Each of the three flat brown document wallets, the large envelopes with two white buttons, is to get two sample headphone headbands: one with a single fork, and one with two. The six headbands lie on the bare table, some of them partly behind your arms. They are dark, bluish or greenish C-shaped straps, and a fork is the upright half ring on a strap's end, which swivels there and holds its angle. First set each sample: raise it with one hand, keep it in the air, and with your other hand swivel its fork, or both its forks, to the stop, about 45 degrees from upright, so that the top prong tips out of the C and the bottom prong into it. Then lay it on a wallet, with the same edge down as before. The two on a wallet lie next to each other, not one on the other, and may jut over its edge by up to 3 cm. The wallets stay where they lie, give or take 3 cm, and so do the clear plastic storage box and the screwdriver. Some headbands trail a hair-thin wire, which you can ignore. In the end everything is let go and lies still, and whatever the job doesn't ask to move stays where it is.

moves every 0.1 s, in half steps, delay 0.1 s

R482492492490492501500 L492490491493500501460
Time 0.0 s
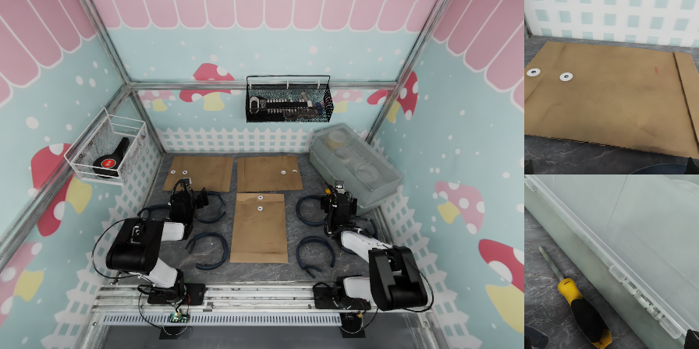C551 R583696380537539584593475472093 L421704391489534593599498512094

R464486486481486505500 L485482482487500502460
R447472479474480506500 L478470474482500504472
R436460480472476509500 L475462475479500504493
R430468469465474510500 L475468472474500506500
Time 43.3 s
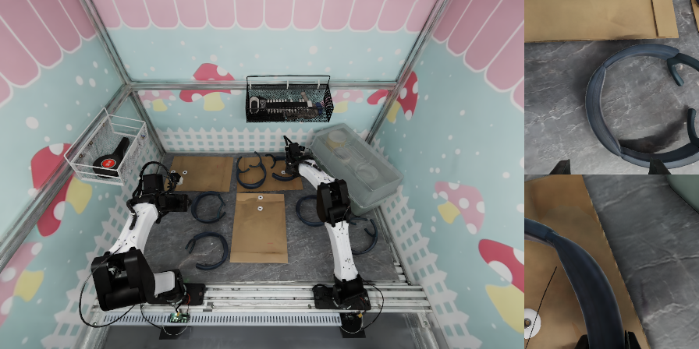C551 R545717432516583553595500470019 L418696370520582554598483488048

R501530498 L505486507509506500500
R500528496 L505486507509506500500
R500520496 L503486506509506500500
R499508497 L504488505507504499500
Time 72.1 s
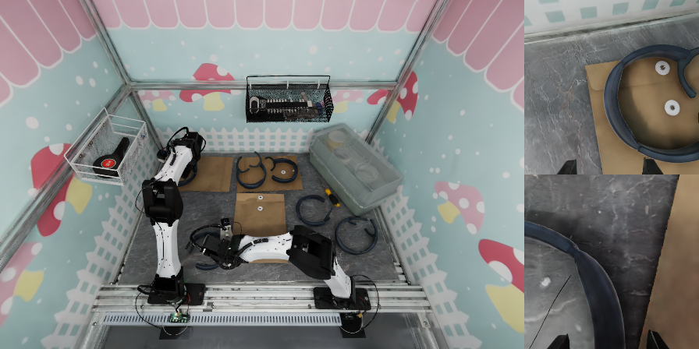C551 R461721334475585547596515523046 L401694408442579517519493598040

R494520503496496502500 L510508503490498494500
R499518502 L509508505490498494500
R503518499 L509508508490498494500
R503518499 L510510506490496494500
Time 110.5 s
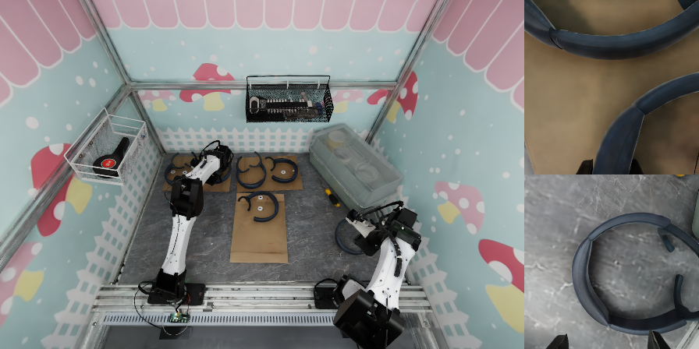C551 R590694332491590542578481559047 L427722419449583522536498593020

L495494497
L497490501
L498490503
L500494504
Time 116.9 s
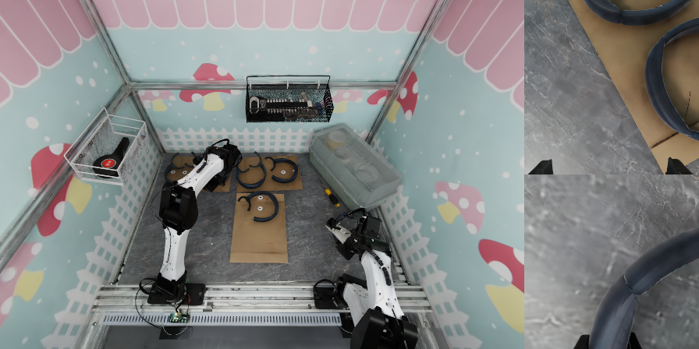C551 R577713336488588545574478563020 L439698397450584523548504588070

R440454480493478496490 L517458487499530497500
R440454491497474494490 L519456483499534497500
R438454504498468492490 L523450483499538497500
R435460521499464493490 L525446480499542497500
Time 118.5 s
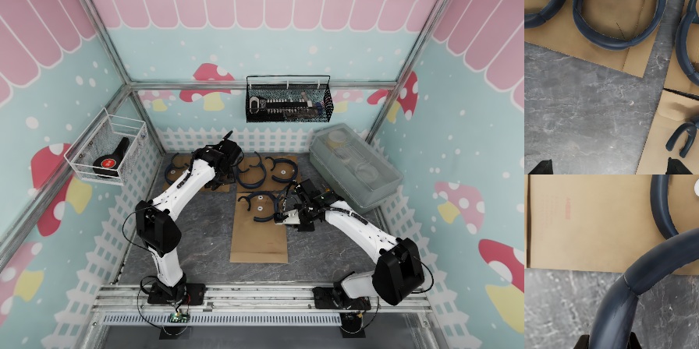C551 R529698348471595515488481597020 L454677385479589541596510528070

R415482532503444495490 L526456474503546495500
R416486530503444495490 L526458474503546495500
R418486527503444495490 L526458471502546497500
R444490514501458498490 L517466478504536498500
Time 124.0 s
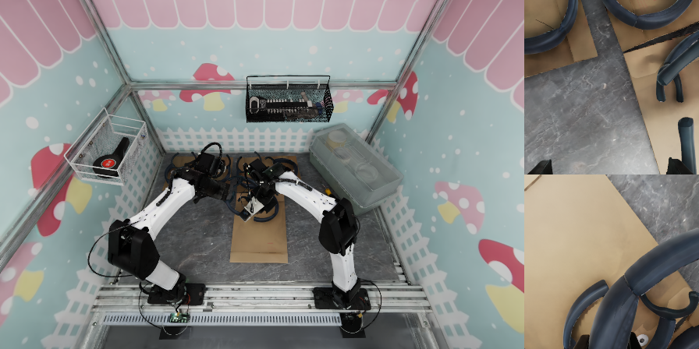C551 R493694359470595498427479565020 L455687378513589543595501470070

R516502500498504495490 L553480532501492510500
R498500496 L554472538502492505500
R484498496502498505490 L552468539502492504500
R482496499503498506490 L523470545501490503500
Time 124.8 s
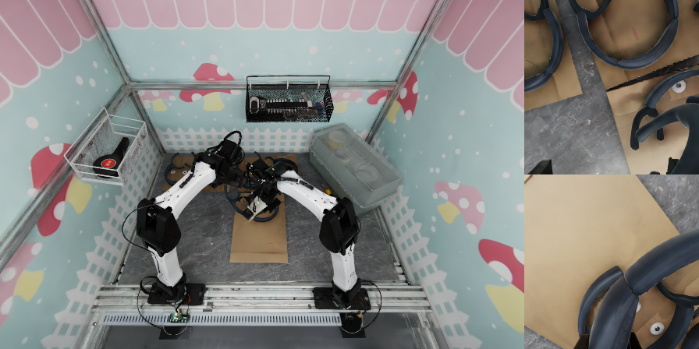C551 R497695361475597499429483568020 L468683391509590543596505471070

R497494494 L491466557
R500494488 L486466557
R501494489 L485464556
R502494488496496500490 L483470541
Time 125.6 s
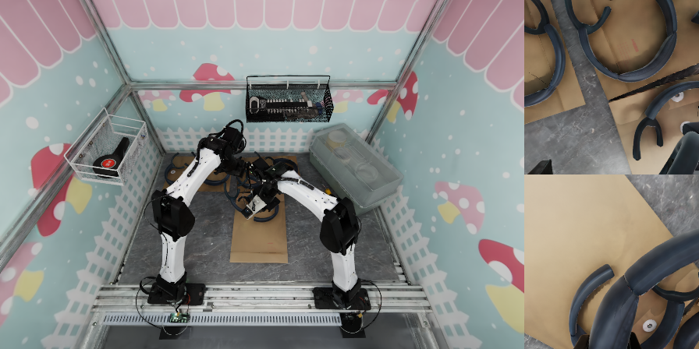C551 R496695362473596501430480569020 L469679399509592537595504468070

R498496499 L484432475517490498500
R498496515 L489398480519492495500
R500502516 L481396464516492495500
R500504516 L474406448514494496500
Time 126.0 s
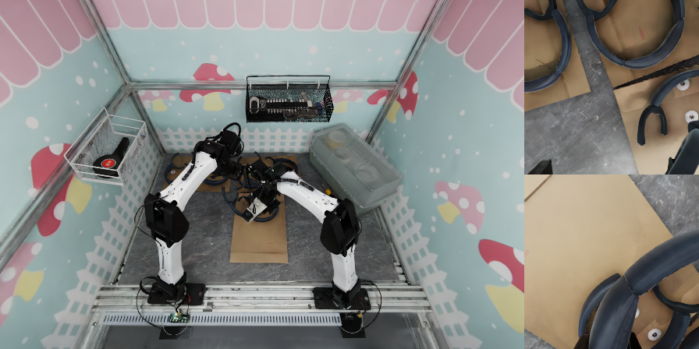C551 R496694358474597497427483566020 L466677394507592539595506471070

R500504516 L467424440510494499500
R498504515 L475452451504496500500
R498504512 L478472458
R498504512 L480484463
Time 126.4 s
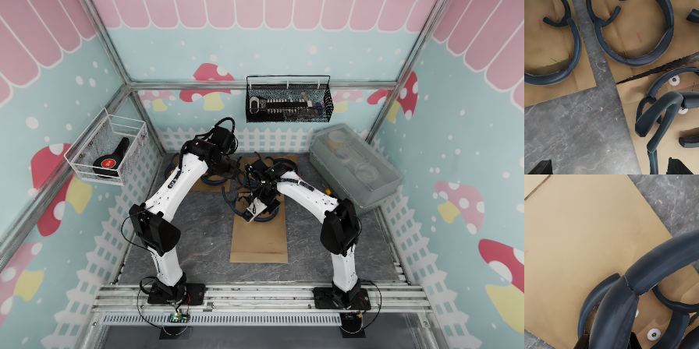C551 R496694358474597497427482566020 L464667388508589544596505472070

R499504511 L479484460
R501504507 L480474463
R502506505 L480468466504496500500
R501506503 L483470470505496498500
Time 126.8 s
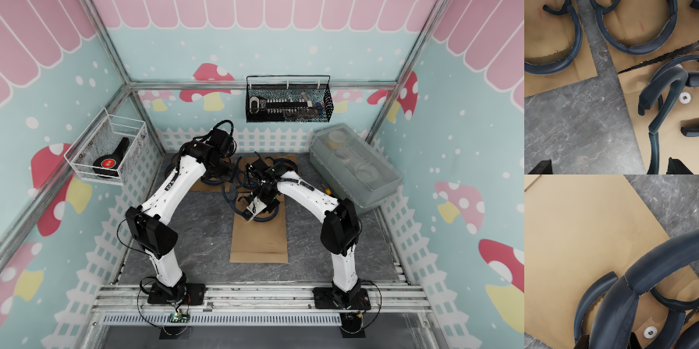C551 R496694359473596498427481566020 L462667384507590542596506471070

R501506503 L483476470
R502506501 L483478470
R502506501 L487476474
R502506501 L489478480
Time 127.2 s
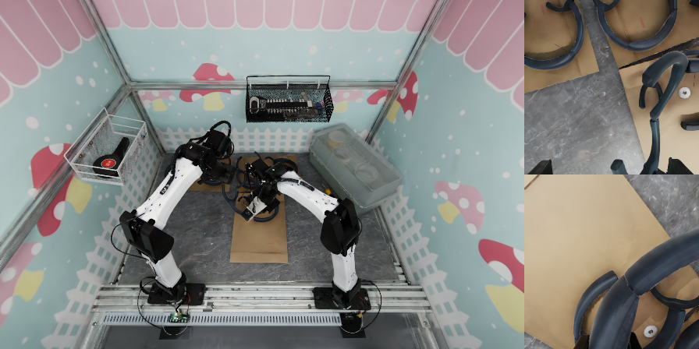C551 R496694359473596499428481567020 L460666381507590543596506472070

R500504500 L491480483
L490482485
L490482485
L490482485
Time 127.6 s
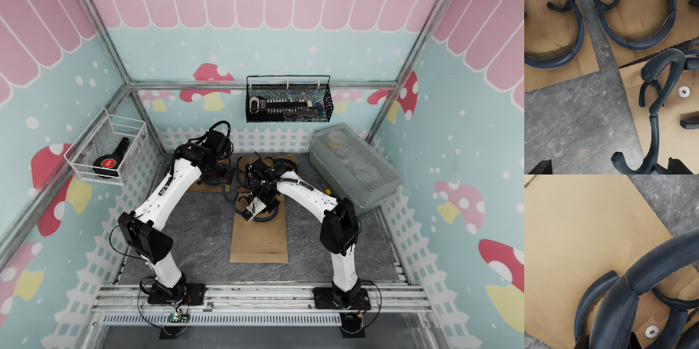C551 R496695359474597498428482567020 L460665381507590543596505472070

L492484486
L496490491
L498498496
hold
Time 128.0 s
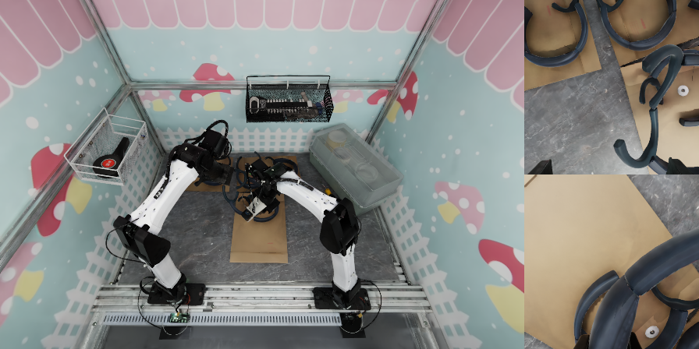C551 R496695359474597498428482567020 L459663379507589544596506473070

L499504502
L501504503
L501504503
L501504503
L501504503
L501504503
L501504503
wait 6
R507506476496496500490
R513512452491490500490
R522520425488486498490
R522512409488482500490
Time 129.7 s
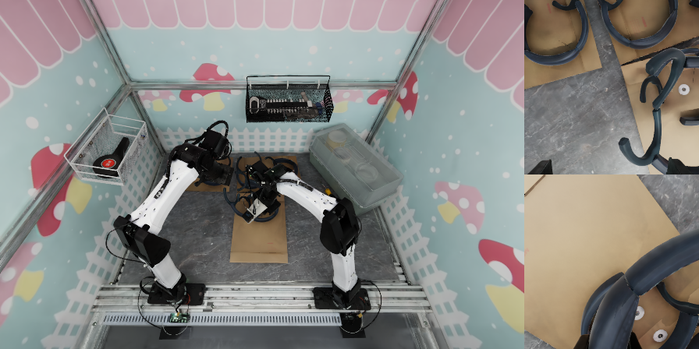C551 R498698357477597495427486567020 L459663379507590544596506473070

R511498412493480508490
R508494413494478510490
R512500415491480511490
R514508411489478507490
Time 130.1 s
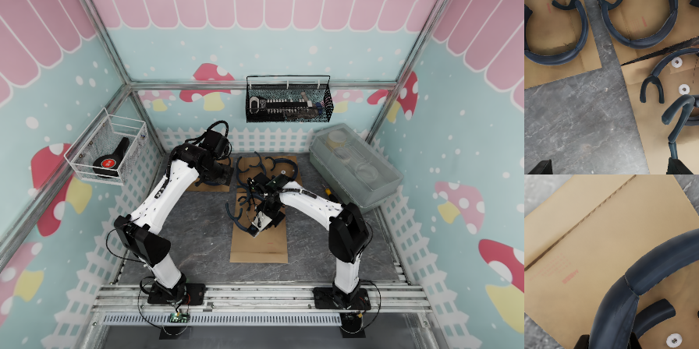C551 R502700344480597488422492562020 L459663379507590544596506473070

R516518410487478506490
R518524411486478508490
R521526415486478508490
R521538443486482508490
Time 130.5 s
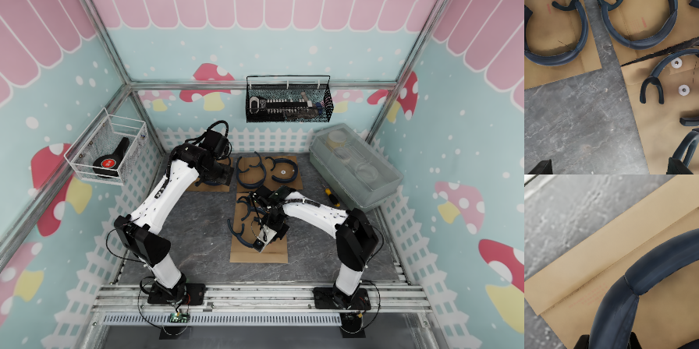C551 R506705331483596479417497556020 L459663379507589544596506473070

R516546468488484509490
R515550486489488507490
R508534491492490507490
R504536493493492505490
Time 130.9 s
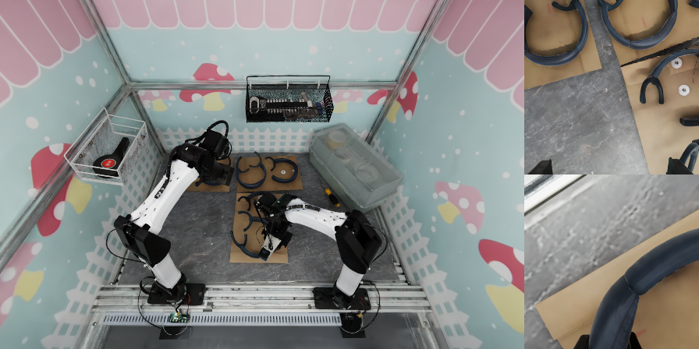C551 R509711327484595473414499551020 L459663379507589544596506473070

R501536489494494506490
R503540486493494505490
R505538487494496503490
R501528489494496503490
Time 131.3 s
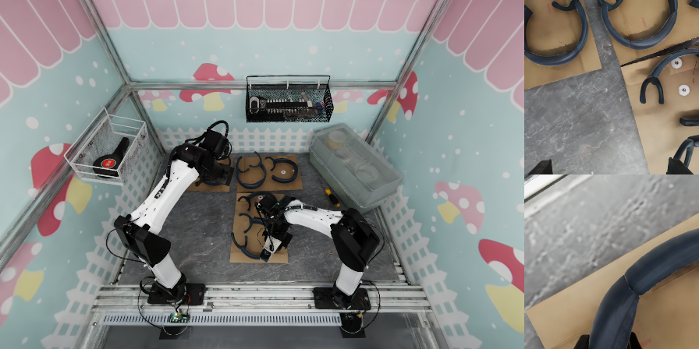C551 R510715327483595473413499550020 L459663379507589544596506473070

R501524489494496503490
R502524488494496503490
R505526487494496503490
R506528485492498502490
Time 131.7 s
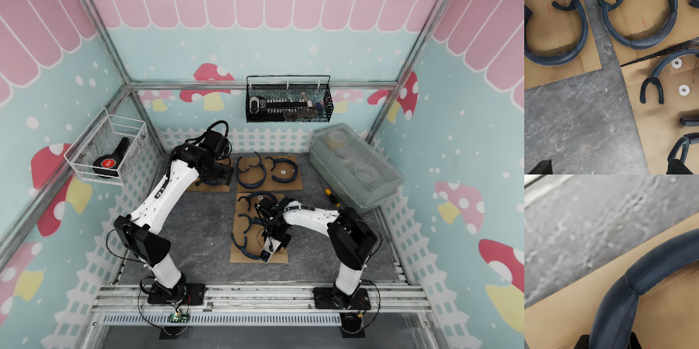C551 R509719327483595473413498549020 L459663379507589544596506473070

R506524485492498502490
R504520484492498502490
R504514484492498502490
R504510484492498502490
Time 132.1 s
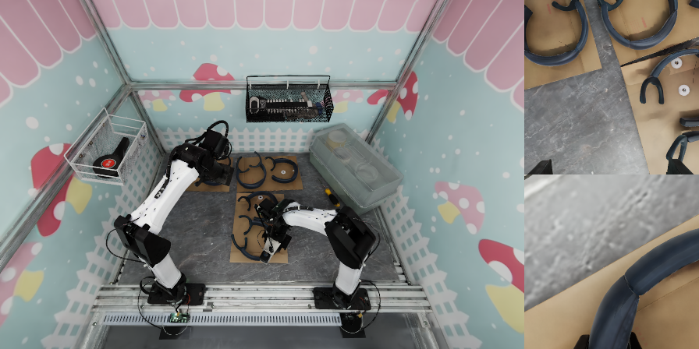C551 R509721327483595473413498550020 L459663379507589544596506473070

R507510483492498502490
R507510483493498501490
R507510483493496501490
R506506485495496502490
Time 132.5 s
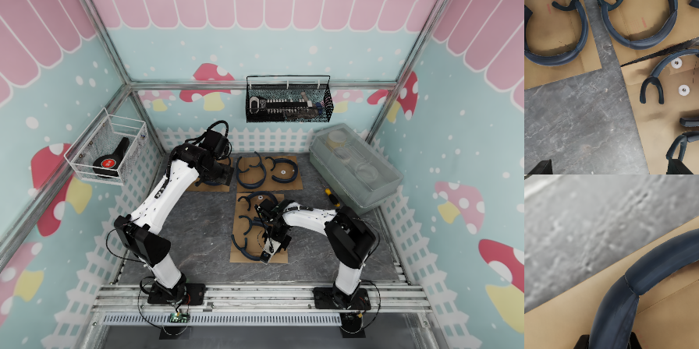C551 R510721327482594472413498550020 L459663379507589544596506473070

R503504490
R501502494
hold
hold
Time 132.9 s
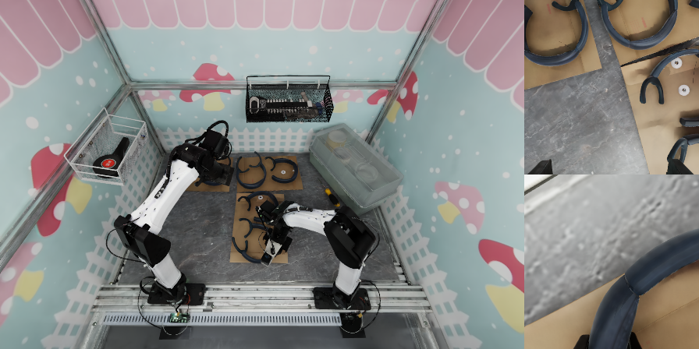C551 R510722325482594470412499548020 L459663379507589544596506473070

hold
hold
R502498501500502500522
R502498501500502500522
R500498500500500500519
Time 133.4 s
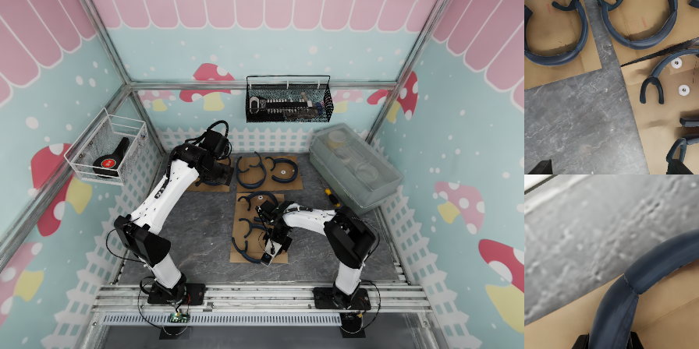C551 R510722325482594470412499548031 L459663379507589544596506473070

hold
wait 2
R499480511503500502500
R495460520505500503500
R504430521506500506500
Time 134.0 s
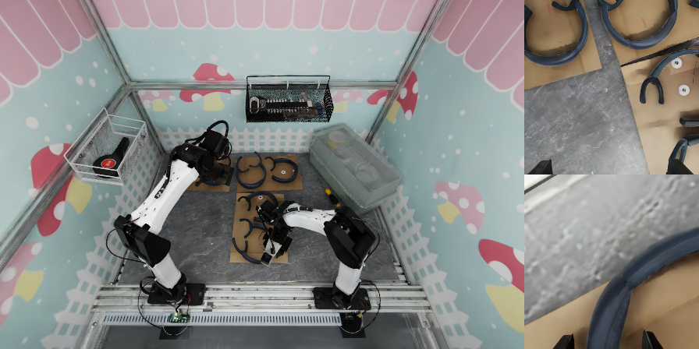C551 R510722326482594470413499548040 L459663379507589544596506473070

R513404517506500506500
R538390494504500505529
R556388474501498503529
R535406488497498498516
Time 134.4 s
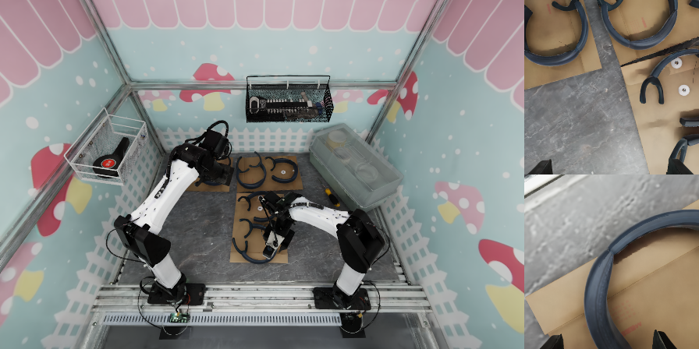C551 R512709329477594474413493549061 L459663379507589544596506473070

R503422511494498494500
R473436535492498491500
R466450543487498486500
R485472522488498484500
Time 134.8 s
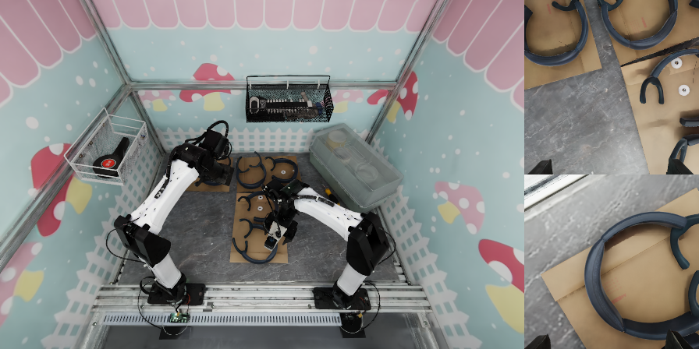C551 R510696333476594474413491549069 L459663379507589544596506473070

R503488502491500488500
R520498486493500489500
R515498490496500491500
R510498494497500494500
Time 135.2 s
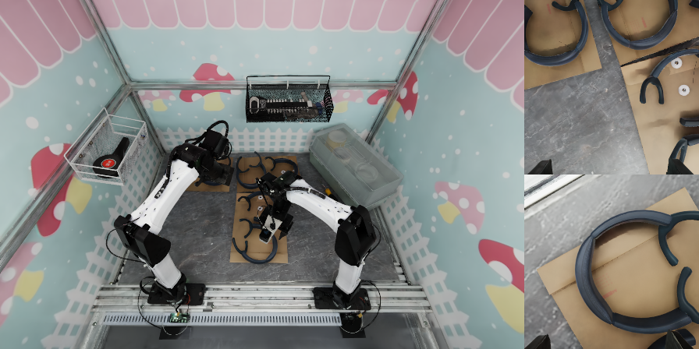C551 R508693335480593471413496549069 L459663379507589544596506473070

R508498498498500495500
R507500499
R503500502
R502500504
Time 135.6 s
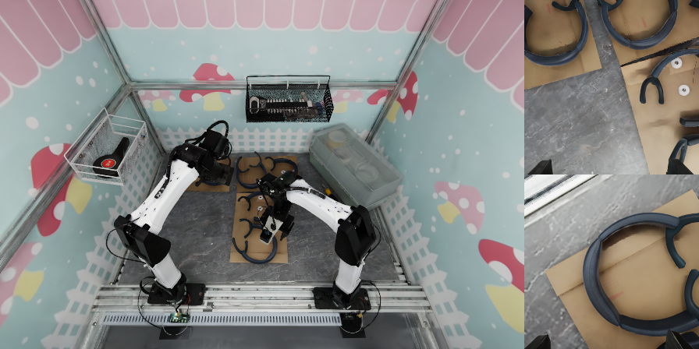C551 R509693334481593469413499549069 L459663379507589544596506473070

R500500504
hold
hold
hold
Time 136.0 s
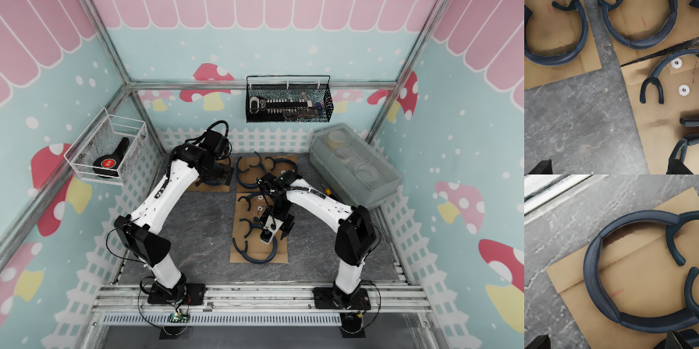C551 R509693334482594470413499549069 L459663379507589544596506473070

hold
hold
hold
hold
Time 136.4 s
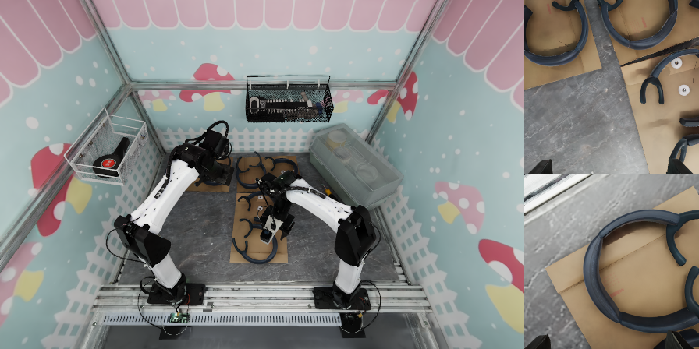C551 R509693334482594470413499549069 L459663379507589544596506473070

hold
hold
hold
hold
